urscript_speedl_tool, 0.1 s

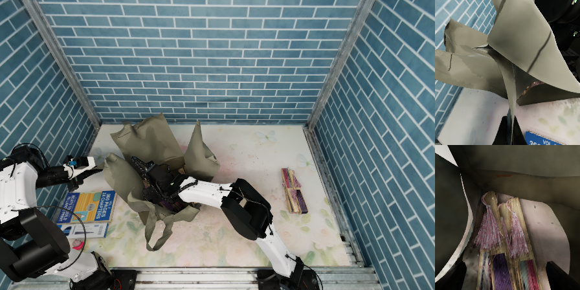R -229 814 444, -45 78 44, 77 9 63, 85. L -392 639 423, 69 50 52, 33 42 -84, 5. Camera 880, 1 77 64, 100 -1 0

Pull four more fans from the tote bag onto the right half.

speedl(in_tool([-0.032, -0.026, 0.009, 0.23, -0.32, 0.50]), a=5) # right
rq_move(73) # right
speedl(in_tool([0.000, 0.000, 0.000, 0.00, 0.00, 0.00]), a=5) # left
rq_move(246) # left
